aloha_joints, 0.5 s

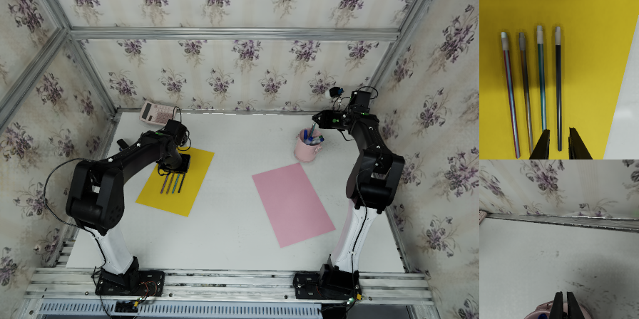R joints -13 128 108 -28 -38 -6, 574 -320 152, 66 50 -57, 32 -87 -38, 3. L joints -17 108 78 -46 -1 -9, 383 194 66, 24 -3 -97, -13 -99 0, 15. Camera -118 -30 868, 57 0 -82, 1 -100 1
[-0.293, 1.877, 1.353, -0.800, -0.026, -0.153, 0.17, -0.223, 2.231, 1.880, -0.488, -0.671, -0.109, 0.04]

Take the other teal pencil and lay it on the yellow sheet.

[-0.293, 1.877, 1.353, -0.800, -0.026, -0.153, 0.18, -0.225, 2.318, 2.172, -0.698, -0.673, -0.113, 0.00]
